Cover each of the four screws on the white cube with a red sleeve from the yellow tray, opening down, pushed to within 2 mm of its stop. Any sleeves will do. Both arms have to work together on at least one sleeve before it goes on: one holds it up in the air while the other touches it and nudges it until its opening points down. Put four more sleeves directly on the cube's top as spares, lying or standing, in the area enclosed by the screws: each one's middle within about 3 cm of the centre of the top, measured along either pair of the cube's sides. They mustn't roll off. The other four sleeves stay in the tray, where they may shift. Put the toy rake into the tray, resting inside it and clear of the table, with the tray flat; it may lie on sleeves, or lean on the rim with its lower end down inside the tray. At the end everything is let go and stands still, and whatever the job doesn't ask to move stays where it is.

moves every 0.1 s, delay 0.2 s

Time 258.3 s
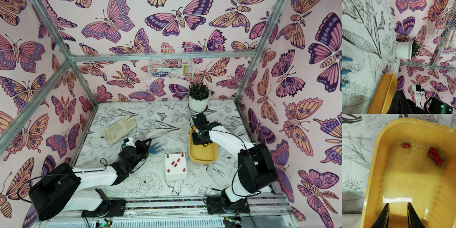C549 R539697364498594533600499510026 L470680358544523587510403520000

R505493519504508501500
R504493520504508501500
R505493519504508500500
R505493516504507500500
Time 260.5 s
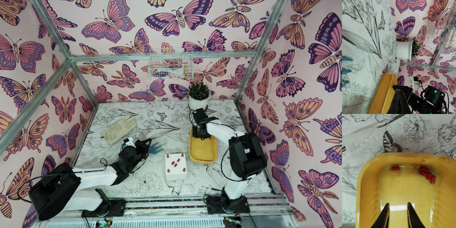C549 R542701377503593536600498495025 L470680358544523587510403520000

R496511518501497501500
R495511512501497501500
R495510510501497502500
R496511509501497501500
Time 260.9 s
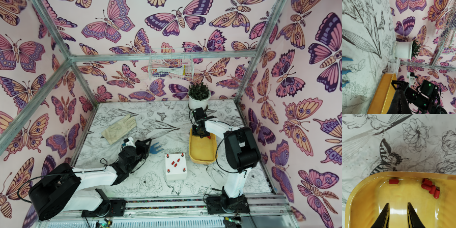C549 R542706383504593537600498495025 L470680358544523587510403520000

R497511507500497501500
R496510506500496501500
R496509505500496501500
R496509504499497501500
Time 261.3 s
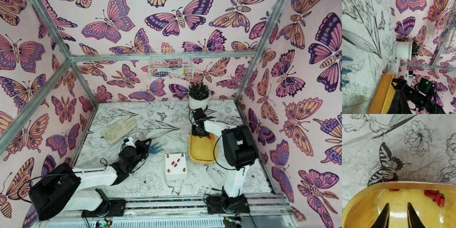C549 R542709385503593537600499495025 L470680358544523587510403520000

R496510502499497501500
R496509501499497501500
R496506501500497501500
R497505500499497501500
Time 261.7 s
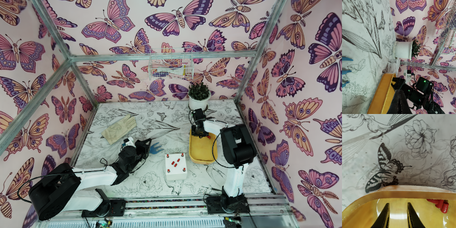C549 R542711386503593538600499495025 L470680358544523587510403520000

R497505498499497501500
R497506497498497501500
R497505497498497501500
R497506496498497501500
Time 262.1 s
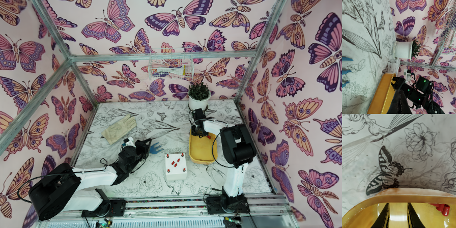C549 R542711387503592539600499495025 L470680358544523587510403520000

R498505497498497500500
R499504497
R499503497
R500502497
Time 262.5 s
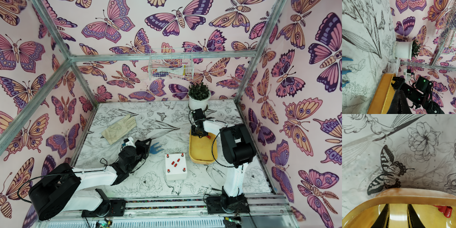C549 R541711387502592538600500497025 L470680358544523587510403520000

R500502498
R500502498
R500502498
R501502498
R500502498
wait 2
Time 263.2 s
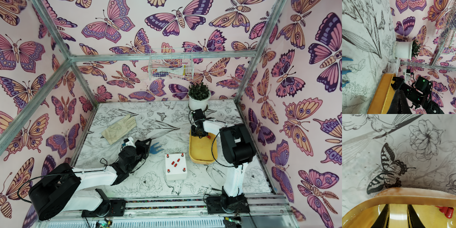C549 R541712386501593537600499498025 L470680358544523587510403520000

R500500502
R500500504
R500500506
R500498509
R500497510
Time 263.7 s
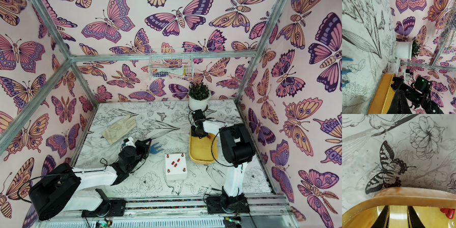C549 R541714386502593536600499498025 L470680358544523587510403520000

R499497511
R500499510
R499500510503500501500
R499498510503500501500
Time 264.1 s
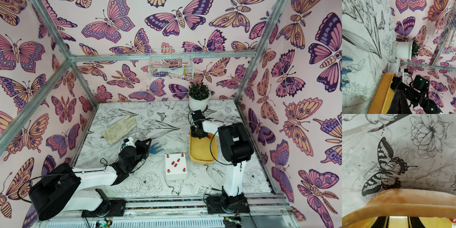C549 R541716386502594534600498498025 L470680358544523587510403520000

R499499509503500501500
R500500508
R500500507
R500499506
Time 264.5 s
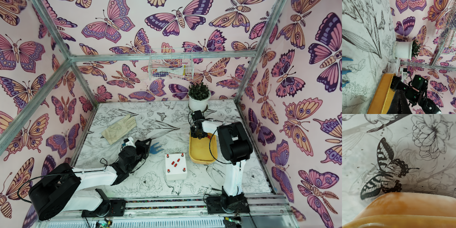C549 R541717387502594535600499498025 L470680358544523587510403520000

R500499504
R501499503
R501499503
R501499503
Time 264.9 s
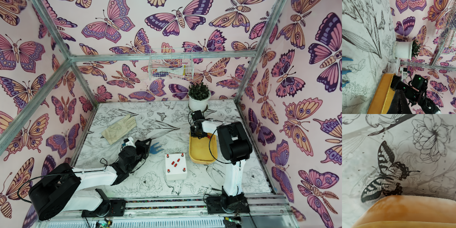C549 R541717388502593536600499498025 L470680358544523587510403520000

R500499503
R500499502
hold
hold
hold
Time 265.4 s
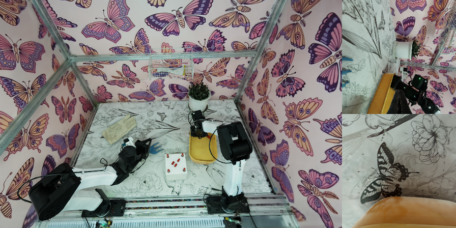C549 R541717388501593537600499498025 L470680358544523587510403520000

R500499501500500500495
R500499501500500500495
R500499501500500500494
R500499501500500500494
R500499501500500500494
R500499501500500500494
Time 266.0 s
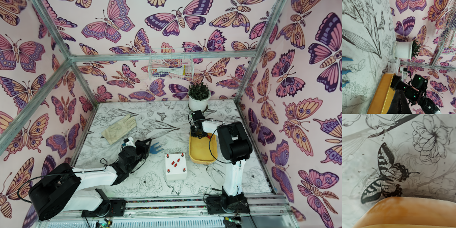C549 R541717388501593537600500498018 L470680358544523587510403520000

R500499501500500500495
R500499501500500500495
R500499500500500500507
hold
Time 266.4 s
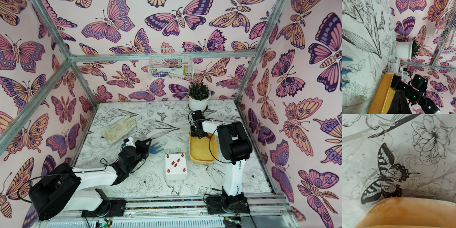C549 R541717388501593537600500498017 L470680358544523587510403520000

hold
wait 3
R500494500 L485500503500495500500
R500489500 L470500506500490500500
R500485500 L459500507500487500500
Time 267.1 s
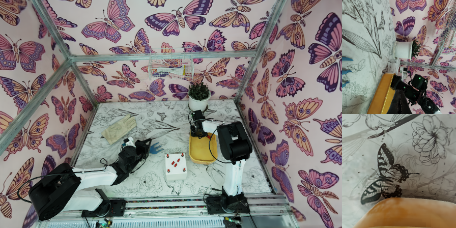C549 R541717388501593536600499498017 L469680358544523587510403521000

R499477498501499500500 L454501507500485500500
R498469495502497500500 L453504507499485501500
R497463494503496501500 L455505507498485501500
R492456488503492501500 L455506507498485501500
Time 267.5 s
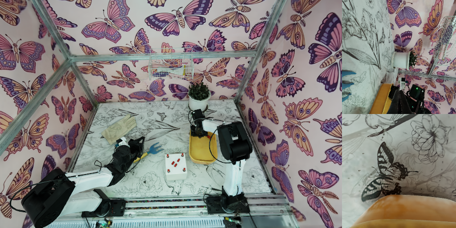C549 R542715387502594534600498498017 L456679361531521593506402520000

R489454481502488501500 L455505506498486501500
R488455475501486501500 L455506506498486501500
R484459469501484501500 L456506505498486501500
R481463464500482501500 L459505505498487500500
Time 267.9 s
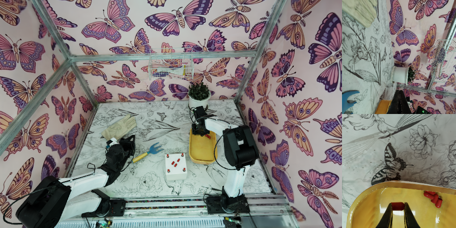C549 R541703384499593536600499506017 L441679364515521597503402521000

R480468460499482500500 L460506504498488500500
R485481466498486500500 L471505502498491500500
R486486463497486500500 L473505502498492500500
R485487461497485500500 L471504503498492500500
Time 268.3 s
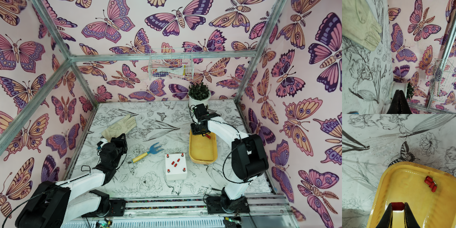C549 R536690376493592538598499521017 L427679367499522598500402522000

R481483455497483500500 L463504505499489500500
R484484464498486500500 L473503504499492500500
R484486463499486500500 L475503505499493500500
R484490461498486500500 L472499507500492500500
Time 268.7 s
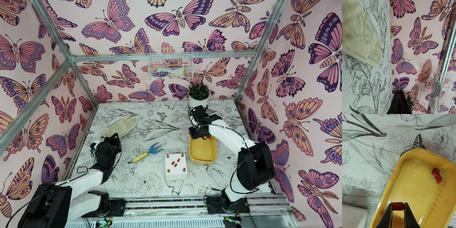C549 R531685366487593535594499535017 L416681368487523596497403523000

R480488455498484500500 L464497509501489500500
R484490464499487500500 L474494509502493500500
R484492463499487500500 L476490510504493500500
R484495460498487500500 L475489510504493500500
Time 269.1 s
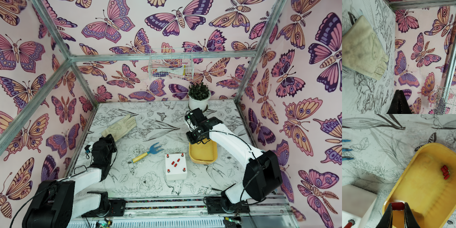C549 R526680356483593533588499548017 L406683368476526594495403526000

R480494454498484500500 L469490512504491500500
R486495463499488501500 L476490510503493500500
R486497464499488501500 L483490509503495500500
R485501462499487500500 L488490507503497500500
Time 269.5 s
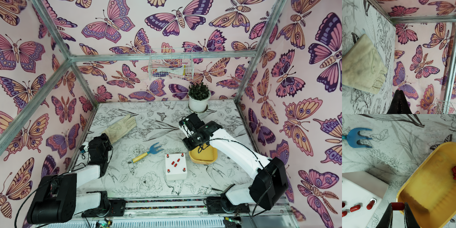C549 R520677346478593530580499560017 L397683370467526591492403525000

R480502456499485500500 L487492507503496500500
R485501465499489500500 L490493506503497500500
R489505470499491500500 L495493506503499500500
R491509475499492500500 L497491505503500500500
